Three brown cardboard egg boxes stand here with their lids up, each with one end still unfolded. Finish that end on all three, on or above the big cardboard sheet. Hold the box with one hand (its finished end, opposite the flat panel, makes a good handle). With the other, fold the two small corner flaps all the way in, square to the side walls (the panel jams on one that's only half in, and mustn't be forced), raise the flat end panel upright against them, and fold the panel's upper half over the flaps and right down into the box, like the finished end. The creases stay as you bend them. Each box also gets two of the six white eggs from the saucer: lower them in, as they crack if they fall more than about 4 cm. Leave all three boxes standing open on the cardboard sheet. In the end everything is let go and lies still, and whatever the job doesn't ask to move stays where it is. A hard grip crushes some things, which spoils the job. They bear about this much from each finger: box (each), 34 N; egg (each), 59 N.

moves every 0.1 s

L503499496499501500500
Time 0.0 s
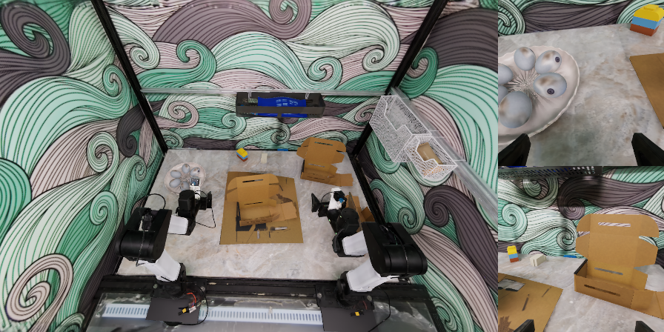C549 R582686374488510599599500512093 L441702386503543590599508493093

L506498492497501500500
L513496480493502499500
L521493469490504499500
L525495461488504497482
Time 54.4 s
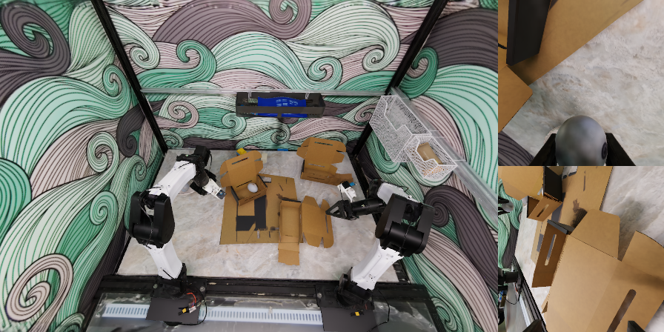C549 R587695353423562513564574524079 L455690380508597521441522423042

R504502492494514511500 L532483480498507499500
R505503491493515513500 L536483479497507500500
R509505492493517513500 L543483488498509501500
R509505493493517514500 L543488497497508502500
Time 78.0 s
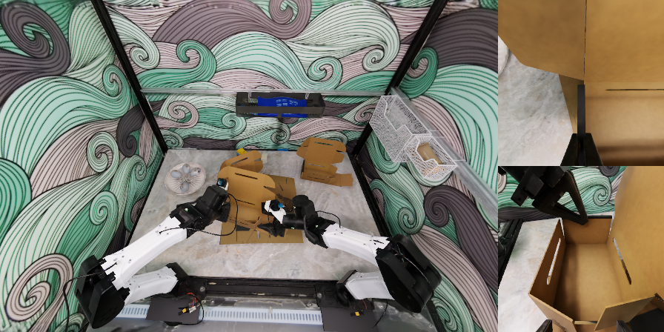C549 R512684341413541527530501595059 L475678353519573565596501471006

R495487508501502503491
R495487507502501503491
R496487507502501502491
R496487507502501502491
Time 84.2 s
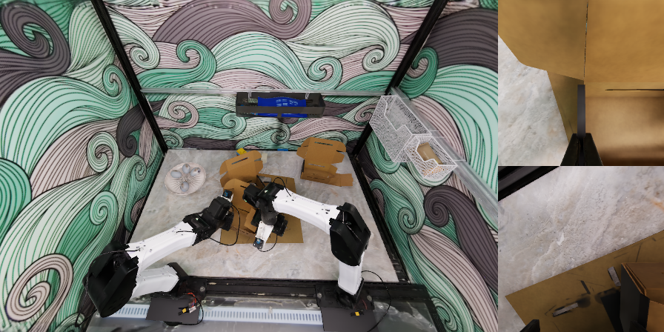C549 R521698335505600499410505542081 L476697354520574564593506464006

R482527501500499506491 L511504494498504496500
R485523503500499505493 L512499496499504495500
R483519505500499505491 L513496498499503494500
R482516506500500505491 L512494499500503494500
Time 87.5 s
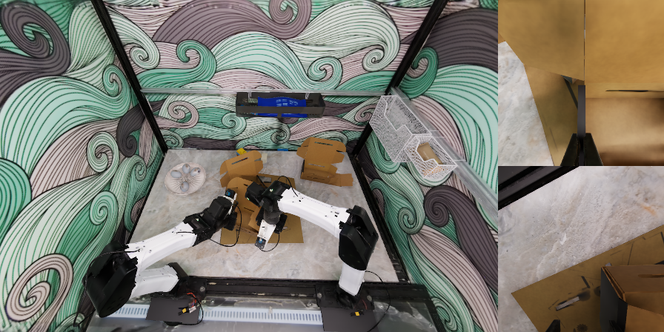C549 R521690334501600501410500543049 L483694354531570564592496460006

R491481499498498501527 L487513496497499508500
R487494500498498501518 L489515494496500507500
R494518494494498496510 L490514494496500507500
R497532492493498494500 L491513495497500506500
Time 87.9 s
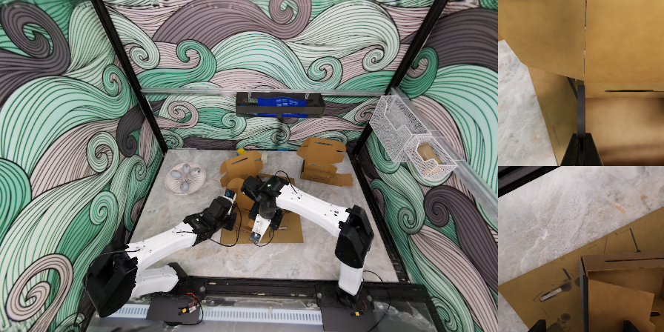C549 R515687337495600505409493542071 L482696353529572563592498460006

R500538492493499495500 L493510496498500505500
R504540491494499496500 L495507497499499503500
R508533489494500496500 L497503499
R509530490495500496500
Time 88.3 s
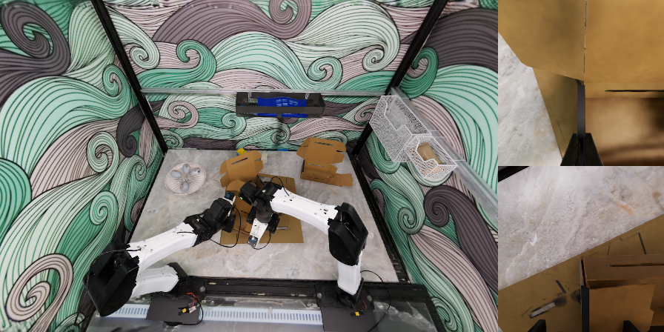C549 R513696338496600504409494542071 L480698352526574562592501460006

R509526491495500497500
R511527490495499496500
R511523490494499495500
R508519491494499495495
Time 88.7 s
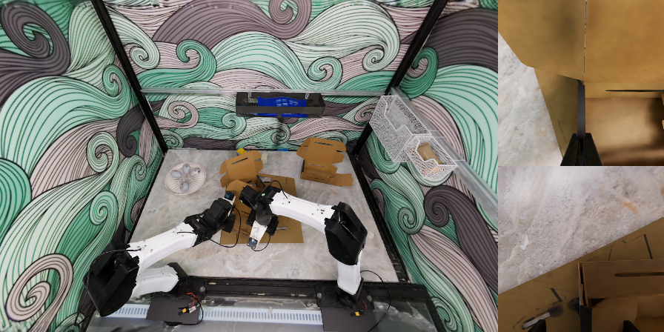C549 R513701338495600505409493542071 L480698352526574562592501461006

R506515492494500495495
R506513491494500495491
R504510492494499495491
R502506493495499496491
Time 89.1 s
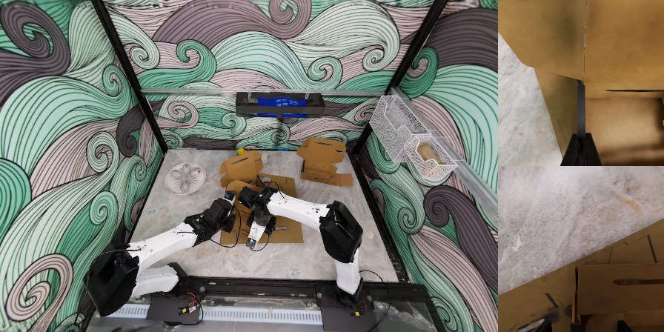C549 R512704339496600504409494542059 L480698352526574562592501461006

R502504492495499496491
R504504490495499496491
R506505490494500495491
R508505489494500495491
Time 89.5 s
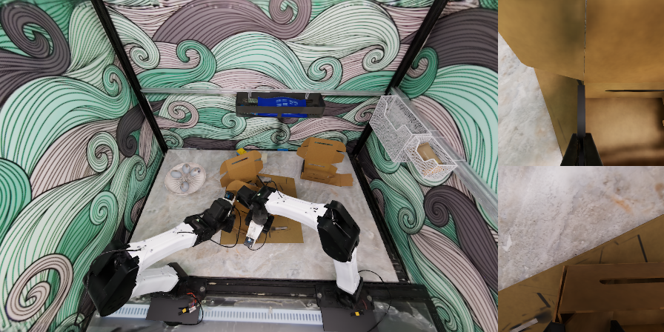C549 R510704340495600505409493541047 L480698352526574562592501461006

R510506489494500495491
R512505487494500495491
R512505487494500495491
R511505488494500495491
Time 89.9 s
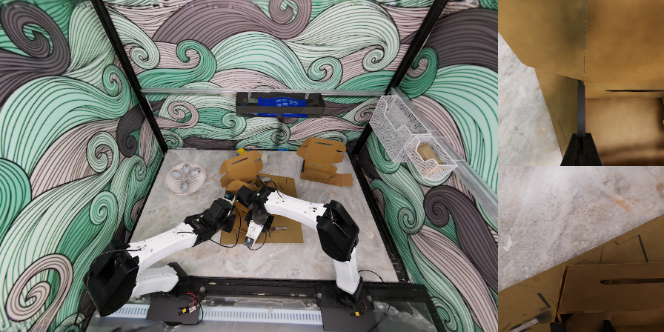C549 R510704340495600504409494542034 L480698352526574562592501461006

R510505489494500496491
R508505490495500496491
R507504493497500497491
R506504495498500497491
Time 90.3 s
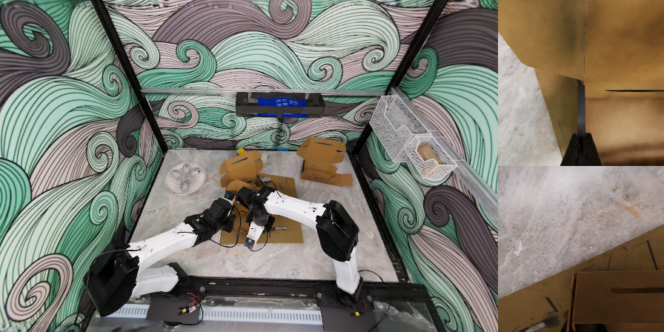C549 R511705338498600500409498542021 L480698353526574562592501461006

R504503497499499498491
R502502499500499499491
R500501500500500500493
hold
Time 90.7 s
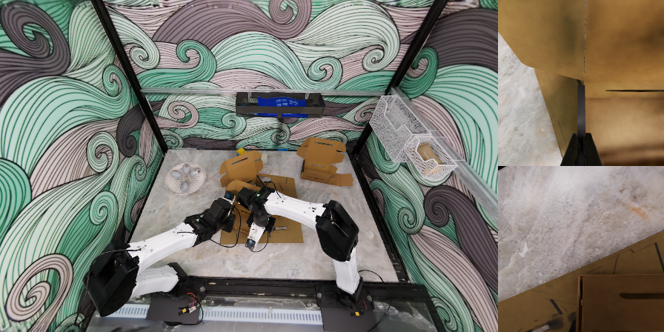C549 R512705337499600499409499542009 L480698353526574562592501461006

hold
hold
hold
R501500500500500500531
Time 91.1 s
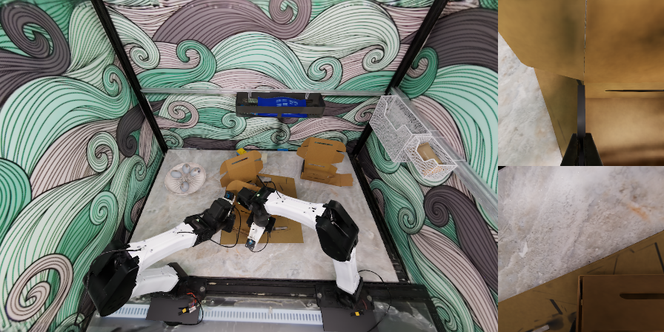C549 R512705337499600499409499542015 L480698353526574562592501461006

R503499499500500500531
R503497499500500500518
R502494500501500501500
R500485501503502504500
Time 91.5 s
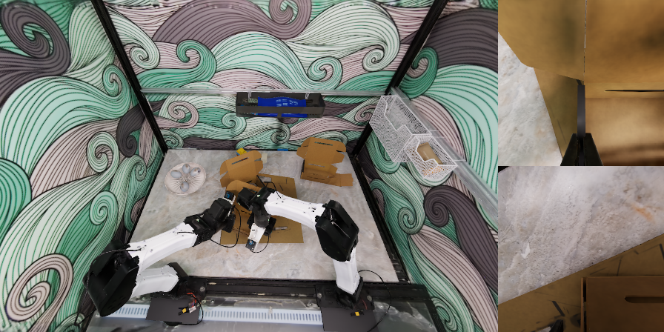C549 R513706337500600499409500542039 L480698353526574562592501461006

R500476500504504506500
R501462500507508510500 L502499500500499500500
R501449500509512513500 L504498501500498500500
R510447495508517512500 L509494502500494500500
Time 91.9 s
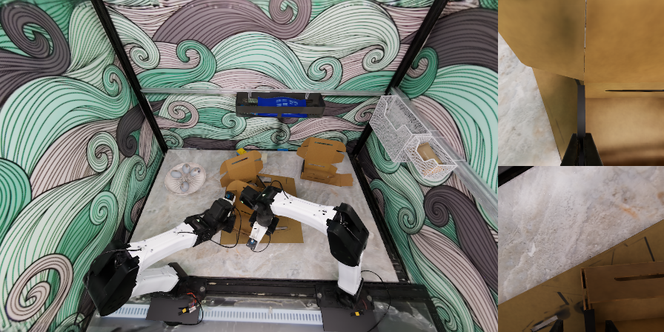C549 R514700336495600502411495546039 L480698352526574562592500461006

R519452491506521510500 L512491503500489500500
R532467485501523504500 L514486506501485500500
R539478483499523501500 L512485507502481500500
R538485484498520499500 L507488506501480501500
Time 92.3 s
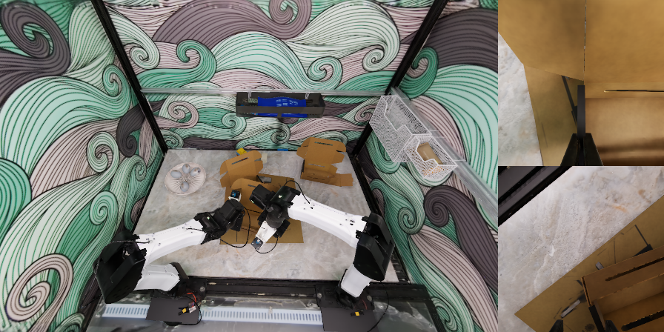C549 R522689330491599506423489563039 L487696353521574564596498471006

R540487485497520498500 L503491504501479502500
R541487486498520498500 L501492504501478502500
R542488485498520498500 L500493503501477503500
R544488484498521499500 L502495505501476503500
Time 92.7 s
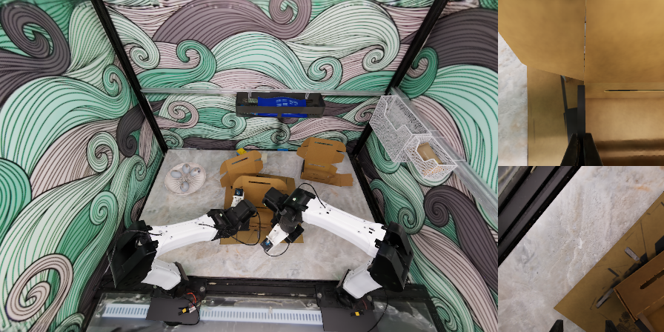C549 R534687324495600503435495576039 L492694353510574567599497488006

R545488485499522499500 L503497506501474503500
R536490489499519500500 L500498505502477503500
R533491494501520502500 L505501509502475503500
R532493498503522504500 L509503512502473504500
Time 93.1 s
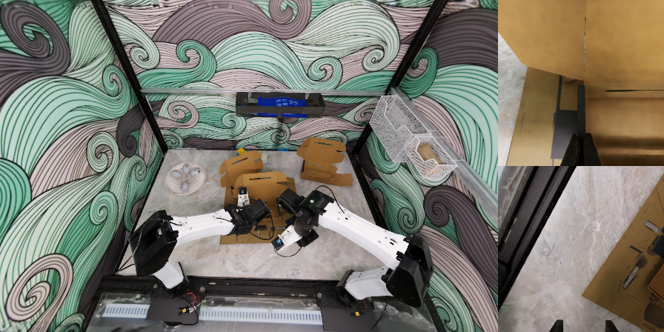C549 R546685321497600502451497587039 L497695356497574567599496509006

R532495504506524507500 L518506518502472504500
R528495508508524510500 L520508519502472505500
R516495510508517509500 L506504512502479506500
R512495513509517510500 L500504509502483507500
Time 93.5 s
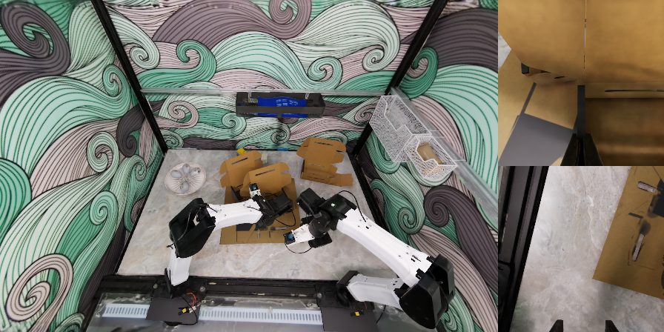C549 R556685321493600507472491596039 L509698362484575564594493532006

R513495516511519511500 L496505507501485508500
R518496518512523512500 L498506509501487508500
R520494519513524513500 L496509508501490508500
R510494517511516510500 L488505502500493509500
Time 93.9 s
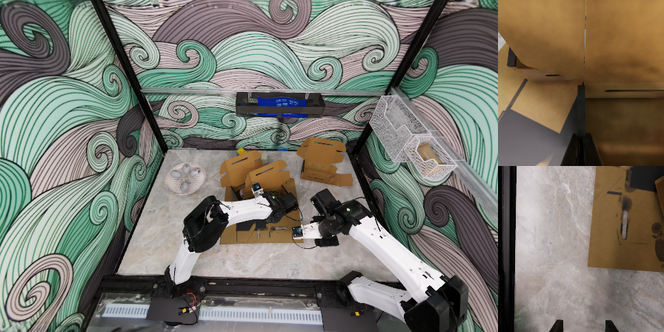C549 R564686324489598516495484599039 L512702365477575562590493542006

R508494517511514509500 L486502501501496509500
R507494517510513509500 L487500501501498508500
R509494516510514509500 L487500502501499508500
R507492514510511508500 L487500502501499508500
